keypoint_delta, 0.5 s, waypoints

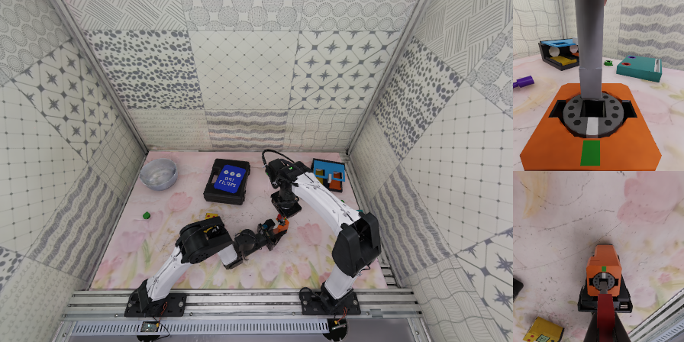R 105 720 376, 0 100 0, 52 0 -85, 11. L 108 841 372, 85 9 52, 52 -2 -85, 38. Camera 878, 0 78 63, 100 -1 0

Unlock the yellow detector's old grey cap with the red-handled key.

R499504499505500490494500510 L500500500495500510507500491
